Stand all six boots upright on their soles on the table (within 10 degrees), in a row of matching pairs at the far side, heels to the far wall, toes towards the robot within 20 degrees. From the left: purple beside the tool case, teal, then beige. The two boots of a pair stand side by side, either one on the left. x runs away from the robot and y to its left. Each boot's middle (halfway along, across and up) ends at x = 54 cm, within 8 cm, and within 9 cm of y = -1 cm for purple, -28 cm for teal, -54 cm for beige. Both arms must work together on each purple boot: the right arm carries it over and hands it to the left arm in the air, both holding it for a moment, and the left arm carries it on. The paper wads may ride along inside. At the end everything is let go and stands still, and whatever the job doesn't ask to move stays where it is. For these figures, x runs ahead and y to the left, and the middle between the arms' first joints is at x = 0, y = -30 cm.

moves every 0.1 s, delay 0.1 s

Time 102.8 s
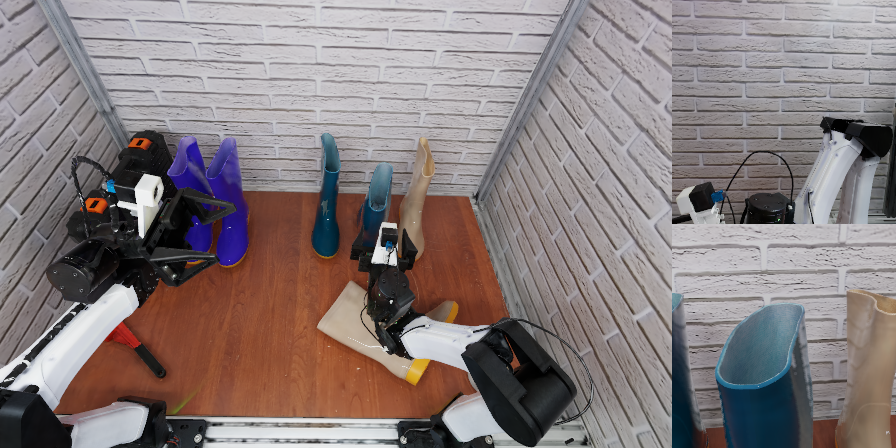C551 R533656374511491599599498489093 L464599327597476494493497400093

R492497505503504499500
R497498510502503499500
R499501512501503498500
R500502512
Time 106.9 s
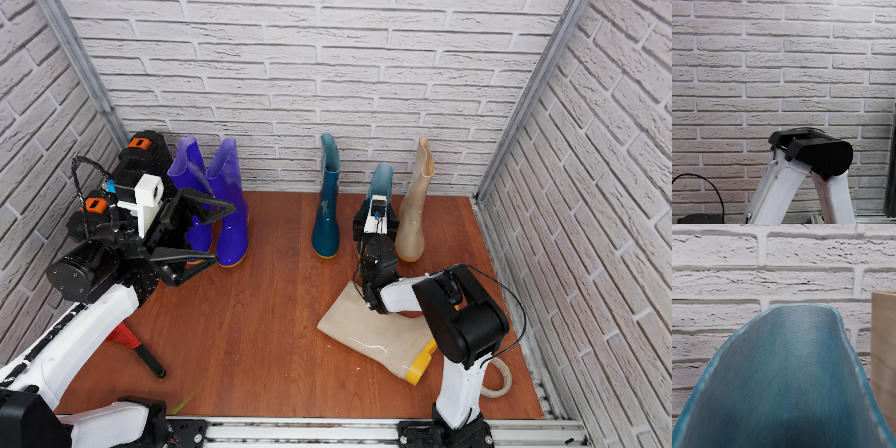C551 R533661400514488598599496485061 L464599327597476494493497400093

R499467499495494498490
R500455495496491498490
R500444490497488497490
R500434485500486496490
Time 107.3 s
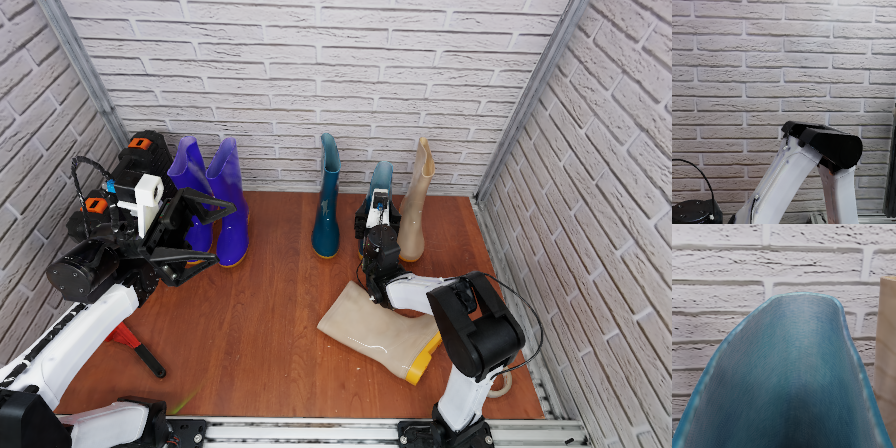C551 R533660400510499599599494490061 L464599327597476494493497400093

R499428480502483497490
R499422476505482498490
R498427481509486500490
R496422477511484502490
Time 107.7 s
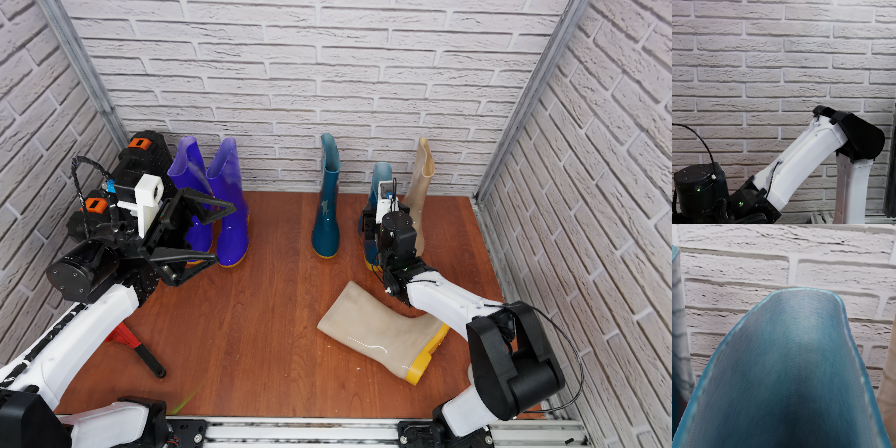C551 R535655395497515599599490504061 L464599327597476494493497400093

R496426483515488503490
R496428487517491503490
R496421481518488504490
R496421485519489504490
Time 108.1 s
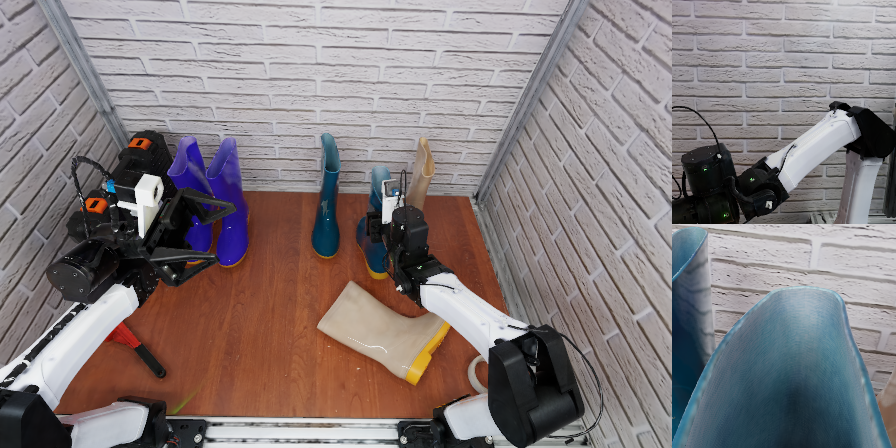C551 R535653391489523597599491513061 L464599327597476494493497400093

R496423486520491504490
R495424492522494504490
R496425496524496504490
R497425496524496504490
